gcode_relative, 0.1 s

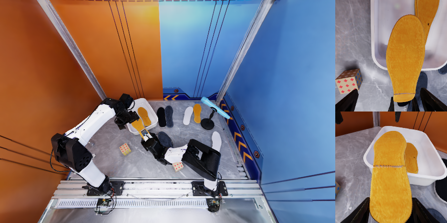R 292 88 104, 78 52 -36, 59 -80 12, 57. L 351 191 182, 20 -3 -98, 57 -81 14, 91. Camera -61 -64 788, 65 0 -76, 0 -100 -1

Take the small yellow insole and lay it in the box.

T1 G91 G1 X0.0 Y-0.3 Z-0.1 A-0.1 B0.0 C-0.1 S46.5
T2 G91 G1 X3.0 Y-2.5 Z-2.3 A0.1 B-0.1 C0.3 S91.6
